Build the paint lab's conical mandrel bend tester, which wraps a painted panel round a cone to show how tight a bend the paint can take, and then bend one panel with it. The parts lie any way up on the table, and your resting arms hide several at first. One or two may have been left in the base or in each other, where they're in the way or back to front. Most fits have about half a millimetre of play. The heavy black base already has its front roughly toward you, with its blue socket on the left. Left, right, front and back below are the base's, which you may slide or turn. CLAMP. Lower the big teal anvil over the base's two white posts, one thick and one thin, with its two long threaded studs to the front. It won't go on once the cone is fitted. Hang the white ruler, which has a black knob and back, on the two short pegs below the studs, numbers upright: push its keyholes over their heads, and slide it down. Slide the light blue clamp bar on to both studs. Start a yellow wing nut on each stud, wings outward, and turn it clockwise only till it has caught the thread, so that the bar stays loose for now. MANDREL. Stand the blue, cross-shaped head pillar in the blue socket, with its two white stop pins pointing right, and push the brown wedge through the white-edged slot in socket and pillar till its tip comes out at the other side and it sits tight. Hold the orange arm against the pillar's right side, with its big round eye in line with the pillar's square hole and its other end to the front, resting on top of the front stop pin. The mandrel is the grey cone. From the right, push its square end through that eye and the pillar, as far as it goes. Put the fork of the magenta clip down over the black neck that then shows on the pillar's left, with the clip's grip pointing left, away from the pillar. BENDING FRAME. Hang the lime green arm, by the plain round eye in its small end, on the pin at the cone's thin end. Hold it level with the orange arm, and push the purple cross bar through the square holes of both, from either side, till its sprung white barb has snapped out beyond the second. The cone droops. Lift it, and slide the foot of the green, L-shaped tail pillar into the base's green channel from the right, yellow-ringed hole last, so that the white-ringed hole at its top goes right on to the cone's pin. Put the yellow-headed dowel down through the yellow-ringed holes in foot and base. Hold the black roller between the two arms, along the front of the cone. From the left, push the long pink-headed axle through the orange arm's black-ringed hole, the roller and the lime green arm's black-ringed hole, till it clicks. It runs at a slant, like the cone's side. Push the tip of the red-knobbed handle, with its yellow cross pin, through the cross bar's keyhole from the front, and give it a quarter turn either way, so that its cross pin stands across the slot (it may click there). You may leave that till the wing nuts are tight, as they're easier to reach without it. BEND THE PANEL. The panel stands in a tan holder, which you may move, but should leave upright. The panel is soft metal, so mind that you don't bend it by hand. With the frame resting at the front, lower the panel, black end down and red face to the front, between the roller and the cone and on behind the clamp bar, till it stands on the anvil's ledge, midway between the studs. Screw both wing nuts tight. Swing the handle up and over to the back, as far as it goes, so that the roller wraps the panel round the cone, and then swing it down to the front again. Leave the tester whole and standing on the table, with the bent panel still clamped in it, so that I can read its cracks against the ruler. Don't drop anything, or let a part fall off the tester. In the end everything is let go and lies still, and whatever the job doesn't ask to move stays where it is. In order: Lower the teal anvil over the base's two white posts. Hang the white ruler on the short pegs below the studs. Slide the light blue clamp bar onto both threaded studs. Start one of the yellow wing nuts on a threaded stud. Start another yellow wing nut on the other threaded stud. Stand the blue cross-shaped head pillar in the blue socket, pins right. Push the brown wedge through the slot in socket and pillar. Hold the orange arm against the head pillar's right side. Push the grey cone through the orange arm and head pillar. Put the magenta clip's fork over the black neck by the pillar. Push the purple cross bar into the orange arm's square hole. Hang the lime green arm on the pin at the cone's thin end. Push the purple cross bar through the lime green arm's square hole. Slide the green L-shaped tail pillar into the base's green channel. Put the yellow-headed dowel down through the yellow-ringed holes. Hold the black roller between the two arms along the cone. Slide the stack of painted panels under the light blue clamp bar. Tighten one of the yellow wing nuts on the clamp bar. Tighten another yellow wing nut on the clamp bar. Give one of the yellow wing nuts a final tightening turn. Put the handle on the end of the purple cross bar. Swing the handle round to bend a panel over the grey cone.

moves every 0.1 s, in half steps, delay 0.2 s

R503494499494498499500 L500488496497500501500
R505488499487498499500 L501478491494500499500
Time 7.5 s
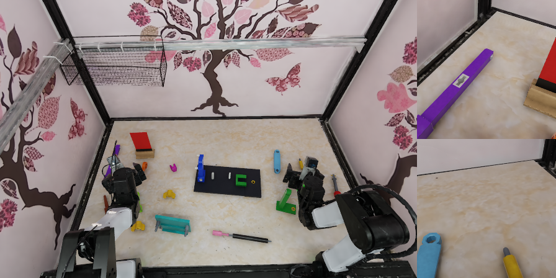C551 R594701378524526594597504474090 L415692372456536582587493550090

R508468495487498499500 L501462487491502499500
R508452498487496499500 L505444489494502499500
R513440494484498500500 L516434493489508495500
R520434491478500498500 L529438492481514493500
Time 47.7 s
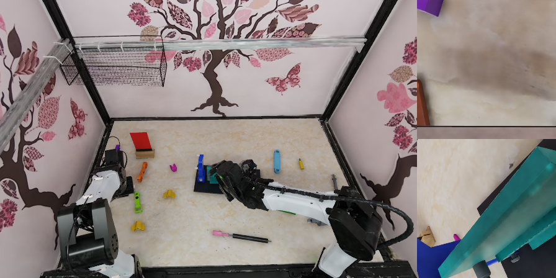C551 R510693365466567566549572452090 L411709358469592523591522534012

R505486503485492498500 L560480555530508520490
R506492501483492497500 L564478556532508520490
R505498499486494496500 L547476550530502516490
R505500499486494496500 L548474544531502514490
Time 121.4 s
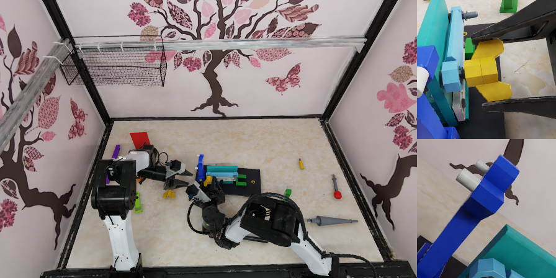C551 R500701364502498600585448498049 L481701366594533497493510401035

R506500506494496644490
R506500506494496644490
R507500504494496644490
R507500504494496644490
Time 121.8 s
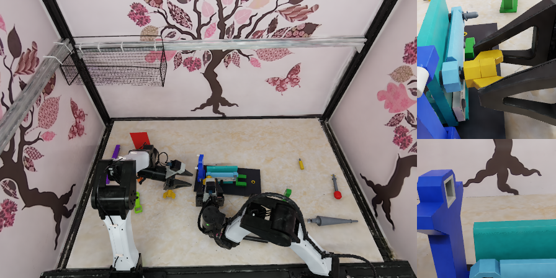C551 R500702364502501600599515498049 L481701366594533497493510401035

R507502504494496644490
R507502504496496645490
R507502504496496645490
R507502504496496645490
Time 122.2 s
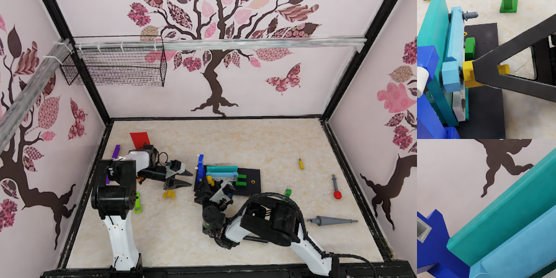C551 R500702365500503600565576498049 L481701366594533497493510401035

R505502503498496604490
R505502503496496563490
R505500503497496531490
R505500503498496515490
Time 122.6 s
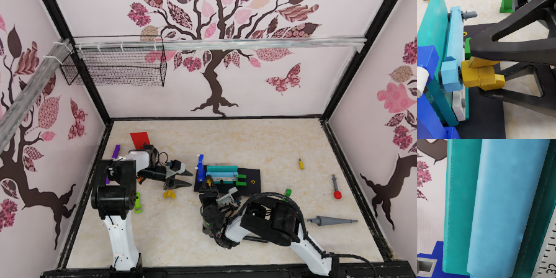C551 R500702365498503600509600497049 L481701366594533497493510401035

R505500503499498506490
R505500503
R505500503
R503500502
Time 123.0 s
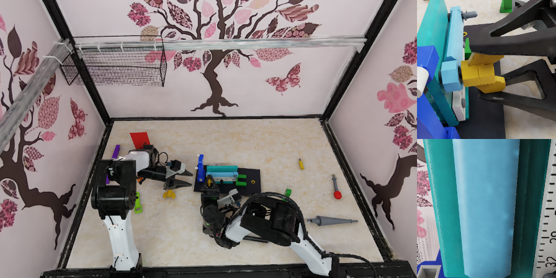C551 R500702365497503600498600497049 L481701366594533497493510401035

R503500502499500495490
R503500502499500495490
R503500502
R503500502
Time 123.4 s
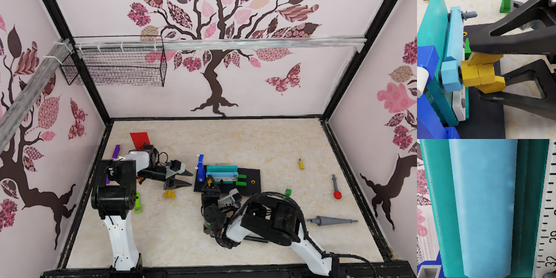C551 R500702365496503600497600497049 L481701366594533497493510401035

hold
hold
hold
hold
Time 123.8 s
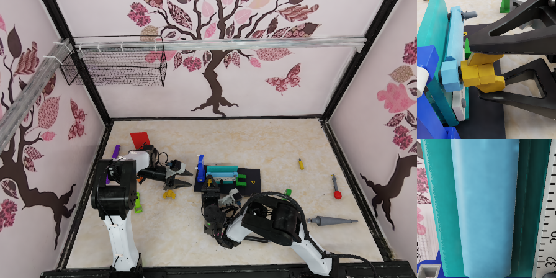C551 R500702365495503600498600497049 L481701366594533497493510401035

hold
R499498497
R498496492499504497490
R496494488
R492492486
R495494485498504496490
R495498485498506496490
R495498485498506496490
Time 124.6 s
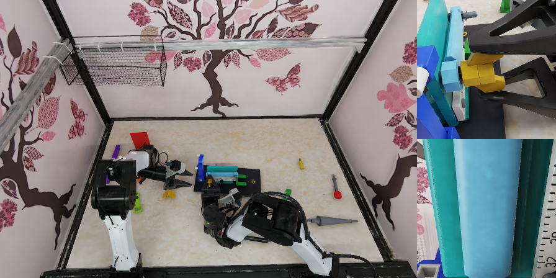C551 R500702365495504600499600496049 L481701366594533497493510401035

R495498485
R495498485
R495498485
R495498485
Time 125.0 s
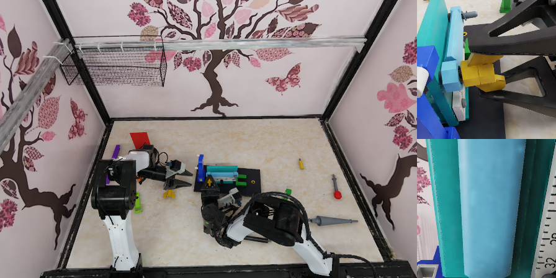C551 R500702365496505600501600495049 L481701366594533497493510401035

R496496488
R496496488
R496496491
R497498493
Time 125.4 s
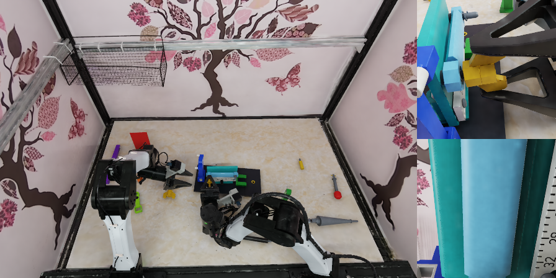C551 R500702364498506600503600494049 L481701366594533497493510401035

R498498496
hold
hold
hold
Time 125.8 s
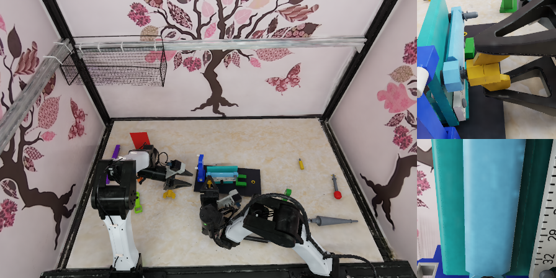C551 R500702364499506600502600494049 L481701366594533497493510401035

R513506482500504500490
R526514465497508493490
R536504449497508493490
R544490443497506493490
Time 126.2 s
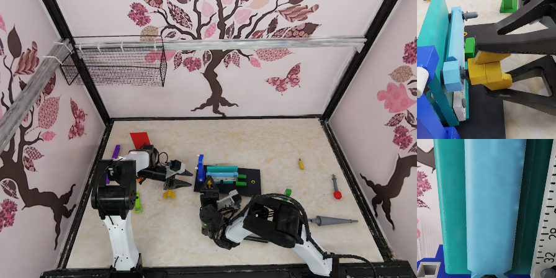C551 R500702363499505600502600495049 L481701366594533497493510401035

R563462447499500495490
R569440448499494497490
R575444454499492495490
R571458461496490491490
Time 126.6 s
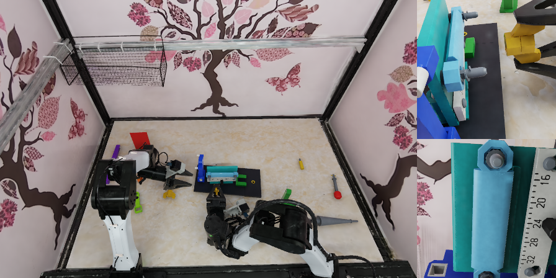C551 R509700354504506600504600494049 L481701366594533497493510401035

R562478468495490485490
R552498492488482474490
R543506514482476468490
R530528544473476460490
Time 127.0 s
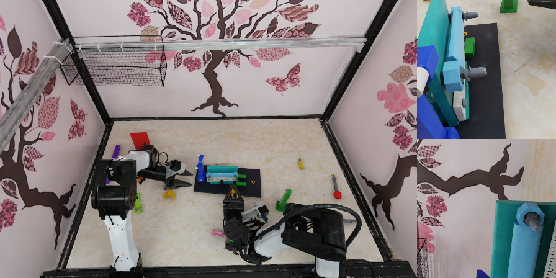C551 R522691348504506600505600494049 L481701366594533497493510401035

R520548564467478454490
R500558549469478458490
R497562547465480462490
R501554552463482465490
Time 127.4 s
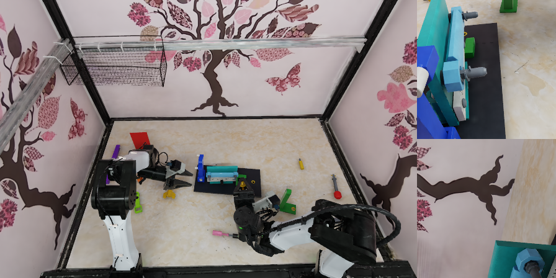C551 R531691355503514599518597485049 L481701366594533497493510401035

R504544551466486472490
R520544552462490474490
R527548547459490475490
R527544540461490479490
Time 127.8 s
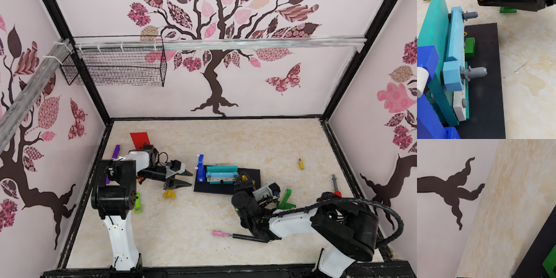C551 R534696364506528596531591472049 L481701366594533497493510401035

R536542536459492482490
R542544530456492485490
R537536525461494488490
R546534521457496490490
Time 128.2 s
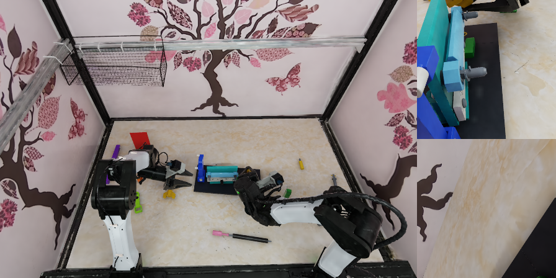C551 R542701372512542590537582457049 L481701366594533497493510401035

R550536514453496492490
R541530509458494496490
R553530502456498499490
R558532493452498501490
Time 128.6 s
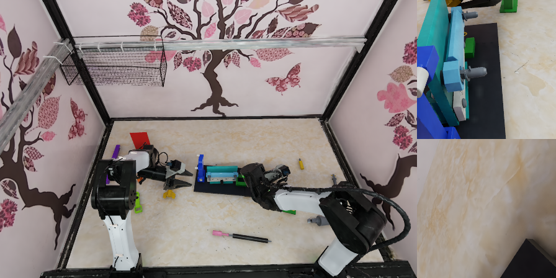C551 R552705378518556580538571441049 L481701366594533497493510401035

R543524491460496504490
R552520485458500507490
R555520475453502509490
R539514479462498509490
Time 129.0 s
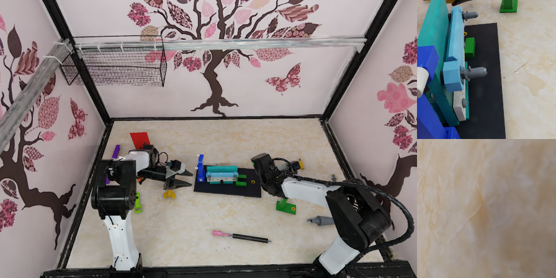C551 R562707380523568569535561429049 L481701366594533497493510401035

R548510471459502513490
R551514459454504514490
R559506449450508521490
R565500444449512523490
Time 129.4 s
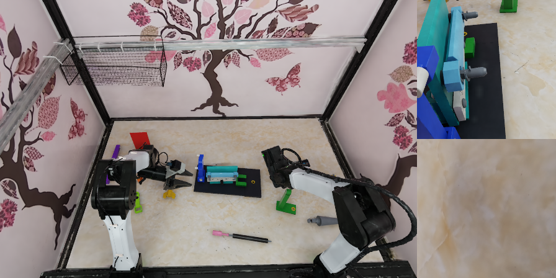C551 R573709379525580554528548417049 L481701366594533497493510401035

R557500429448512527490
R549496420448512532490
R540490415449514534490
R535482411452516536490
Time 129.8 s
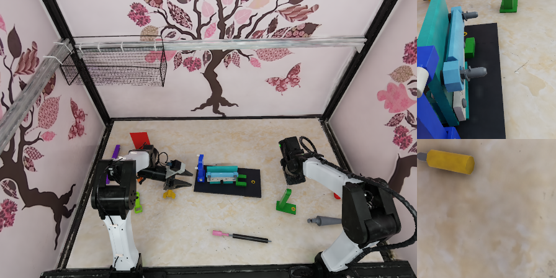C551 R586708375523591534514532406049 L481701366594533497493510401035

R524478411457516537490
R519474408458518538490
R505478423463522538490
R496482437466528536490
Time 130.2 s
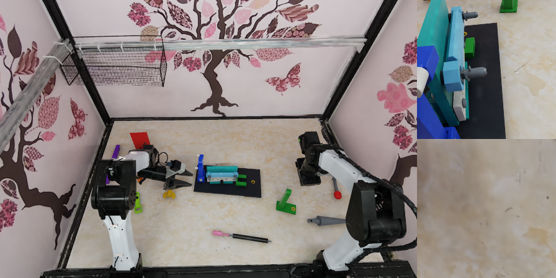C551 R596705367514598515498515401049 L481701366594533497493510401035

R461502467471534529490
R432526489471538524490
R434534493474530519490
R425536496481516516490
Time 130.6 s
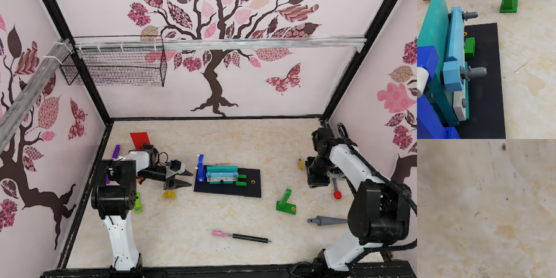C551 R598701364505600505482506402049 L481701366594533497493510401035

R425532504487506513490
R415534516493500512490
R430530511493498512490
R434532504491498511490
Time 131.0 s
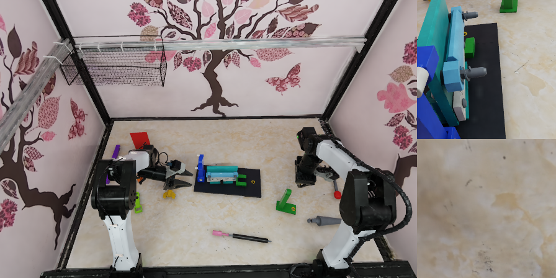C551 R589706367503600500476501403049 L481701366594533497493510401035

R437530499491498511490
R436530498489498510490
R441528492489498510490
R456528485488498509490
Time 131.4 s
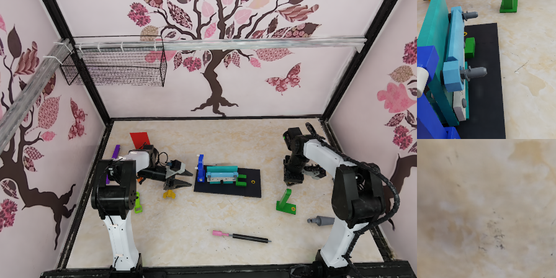C551 R580711371502600501480501402049 L481701366594533497493510401035

R469530479488500509490
R473532474486500508490
R474534470483498508490
R476538462481498507490
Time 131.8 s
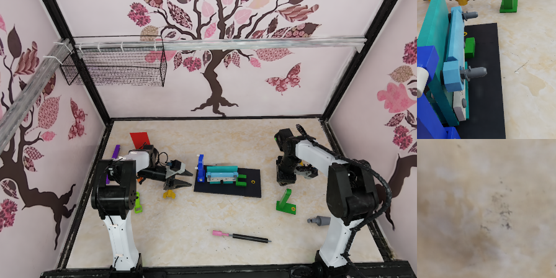C551 R575713372502600502482503402049 L481701366594533497493510401035

R478538459480498506490
R481534465483500508490
R482530475488500509490
R484526476488500509490
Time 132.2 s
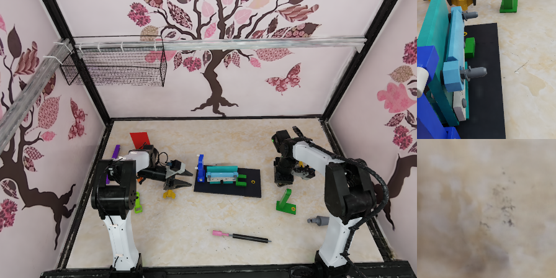C551 R573715372502600502483502401049 L481701366594533497493510401035

R484524472486500508490
R487522468484500507490
R486522466481500507490
R487522464481500507490
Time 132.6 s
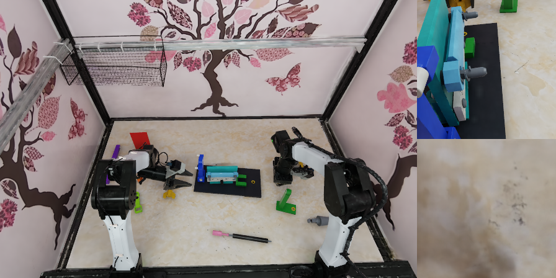C551 R573716374501600505483505402049 L481701366594533497493510401035

R487522464481500507490
R490518466484500507490
R493512473488500504490
R497506482492500502490
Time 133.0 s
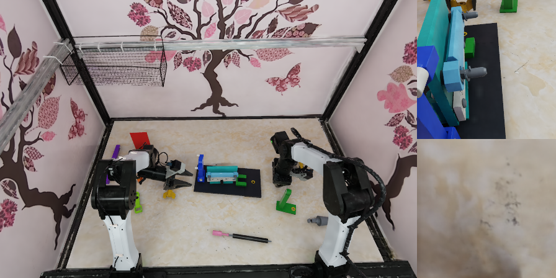C551 R572718372499600501483501401049 L481701366594533497493510401035

R498502492
hold
hold
R502500501500500500520
